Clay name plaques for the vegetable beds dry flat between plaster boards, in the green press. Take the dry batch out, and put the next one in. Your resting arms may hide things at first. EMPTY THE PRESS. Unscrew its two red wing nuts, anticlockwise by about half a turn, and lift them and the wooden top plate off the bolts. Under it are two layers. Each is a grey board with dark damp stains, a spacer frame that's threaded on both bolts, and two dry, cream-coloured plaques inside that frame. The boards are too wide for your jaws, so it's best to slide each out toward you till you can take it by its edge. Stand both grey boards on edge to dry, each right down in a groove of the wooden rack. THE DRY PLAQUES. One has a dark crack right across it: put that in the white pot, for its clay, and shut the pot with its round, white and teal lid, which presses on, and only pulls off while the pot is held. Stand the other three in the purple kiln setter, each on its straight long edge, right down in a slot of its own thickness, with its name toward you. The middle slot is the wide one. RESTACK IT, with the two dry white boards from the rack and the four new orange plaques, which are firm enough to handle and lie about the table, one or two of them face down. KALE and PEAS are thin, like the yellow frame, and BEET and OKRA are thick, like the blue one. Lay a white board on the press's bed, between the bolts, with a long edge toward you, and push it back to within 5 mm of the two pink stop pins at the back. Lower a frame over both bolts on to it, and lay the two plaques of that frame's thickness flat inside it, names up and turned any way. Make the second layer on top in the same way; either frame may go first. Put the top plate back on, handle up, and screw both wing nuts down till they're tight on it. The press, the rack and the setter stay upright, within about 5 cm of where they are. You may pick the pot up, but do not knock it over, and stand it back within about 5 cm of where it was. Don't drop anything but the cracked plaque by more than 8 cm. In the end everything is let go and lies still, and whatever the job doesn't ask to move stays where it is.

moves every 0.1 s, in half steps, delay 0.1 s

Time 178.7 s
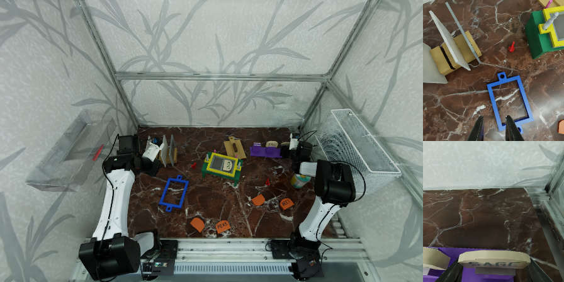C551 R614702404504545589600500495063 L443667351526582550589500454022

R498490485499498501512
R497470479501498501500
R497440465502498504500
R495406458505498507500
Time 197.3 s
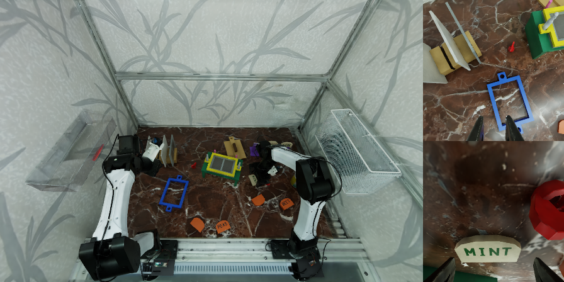C551 R561719358474596492525498403079 L443667351526582550589500454022

R499512513
R501508511
R501502511
R501502511
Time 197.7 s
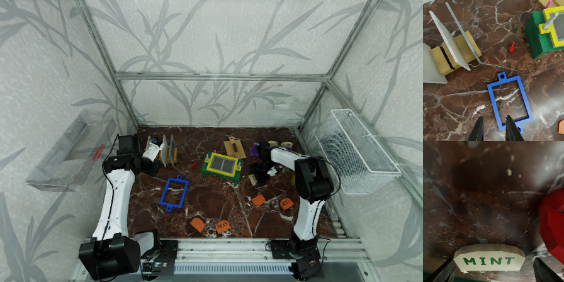C551 R561721358474596492525499403079 L443667351526582550589500454022

R500502508
R500502508
R500502508
R500500506
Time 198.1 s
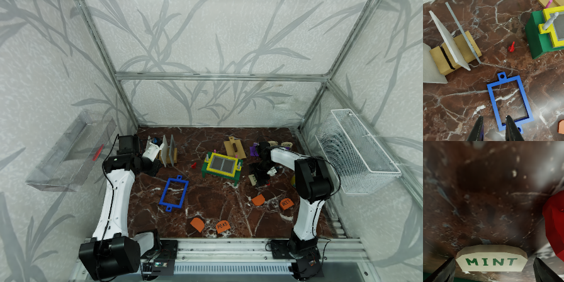C551 R561721359474596493525500403079 L443667351526582550589500454022

hold
hold
hold
hold
R500500500500500500460
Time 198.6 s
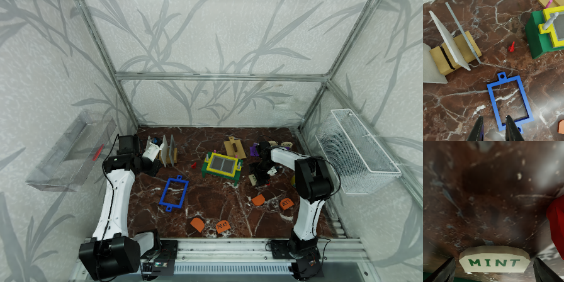C551 R561721359473596494524501403079 L443667351526582550589500454022

R500500500500500500460
R500500500500500500460
R500500500500500500460
R500500500500500500460
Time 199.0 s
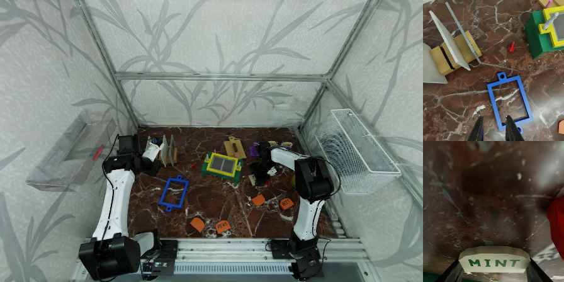C551 R561721359473596494524501403063 L443667351526582550589500454022

R503498494497500500490
R504498487493500499490
R504484490
R504470493496498499490
R506460508508492497490
R507452525521484495490
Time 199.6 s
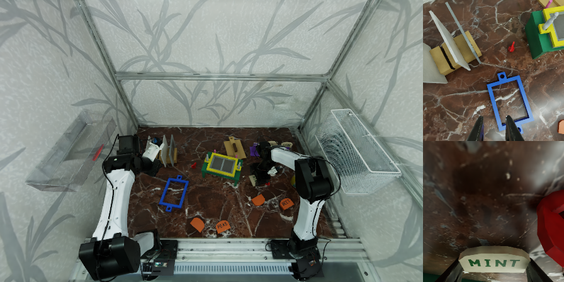C551 R561720358474596492525498403063 L443667351526582550589500454022

R508432545545468486490
R509410562567454479490
R506388580589440470490
R502384585598432459490
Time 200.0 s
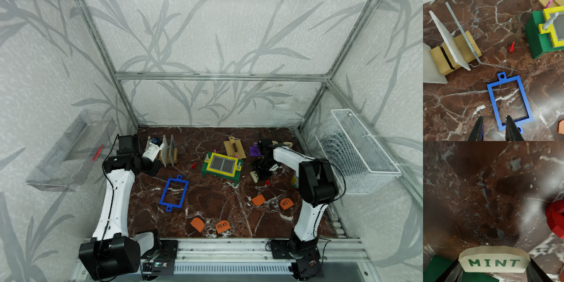C551 R563714363480598505537513408063 L443667351526582550589500454022

R501384592605430449490
R504380600609432444490
R510374609613440440490
R510364614618446437490
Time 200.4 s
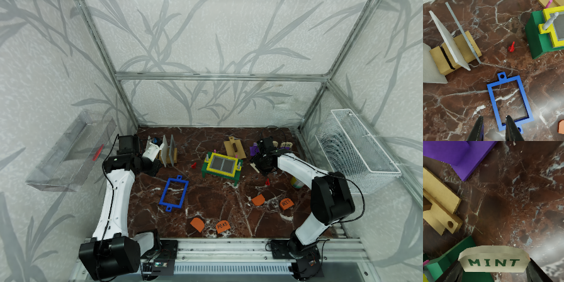C551 R564702371491590542570536438063 L443667351526582550589500454022

R510364611615454434490
R510364606614462433490
R510372597606470436490
R510378587600478439490
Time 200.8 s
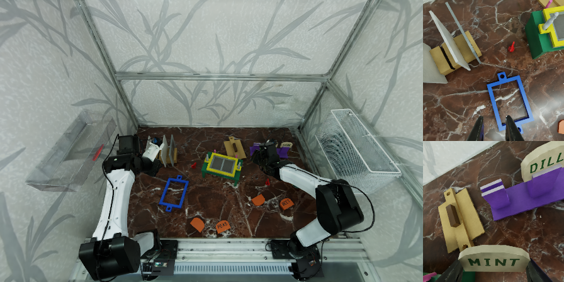C551 R567695382500565576592530475063 L443667351526582550589500454022

R510406576582484447490
R512442564565490451490
R510468546545494462490
R512478535534498471490
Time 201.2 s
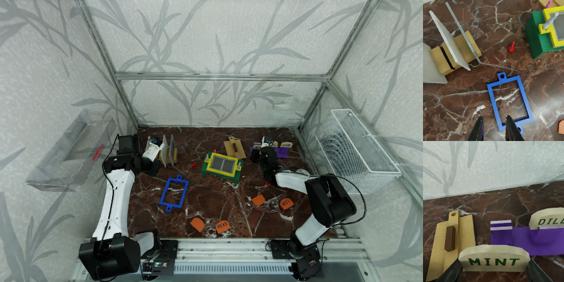C551 R568693391504541591599508492063 L443667351526582550589500454022

R510462525529500486490
R505454518525500493490
R504450514523500499490
R501454511520502502490
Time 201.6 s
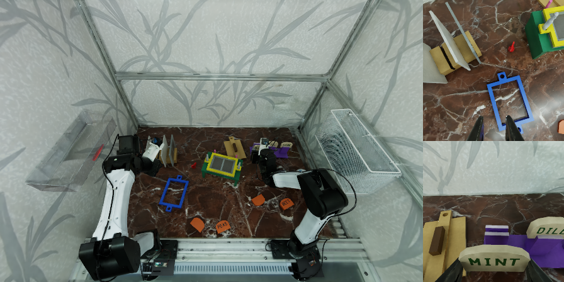C551 R570695393506535593600499494063 L443667351526582550589500454022

R502460510517502502490
R500464508516502503490
R499468507514502502490
R500474506510500501490
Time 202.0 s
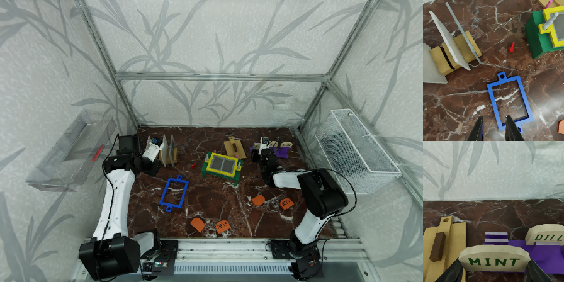C551 R570692394506531595600499494063 L443667351526582550589500454022

R500482503507500501490
R500490500
R500494500
hold
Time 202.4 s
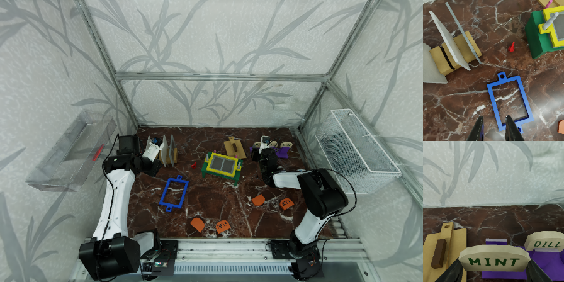C551 R570690395506528596600500494063 L443667351526582550589500454022

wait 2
R503510524
R507518544501502501490
R507520549
R501520552
